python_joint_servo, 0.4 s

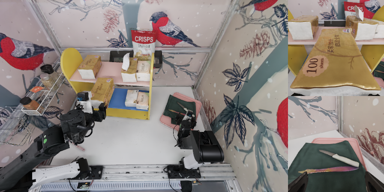R joints -1 88 10 65 23 7, 343 -375 114, 89 -40 -21, -42 -91 -4, 94. L joints -59 52 75 -39 -49 -14, 234 166 433, 97 -15 -20, -14 -99 2, 70. Camera -112 -53 899, 64 -1 -77, -1 -100 0
right.servo_j([-0.023, 1.536, 0.178, 1.142, 0.393, 0.125])
right.gripper.move(0.094)
left.servo_j([-1.030, 0.914, 1.308, -0.684, -0.851, -0.247])
left.gripper.move(0.070)

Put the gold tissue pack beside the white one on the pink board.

left.servo_j([-0.845, 1.175, 1.791, -0.838, -0.639, -0.147])
left.gripper.move(0.045)
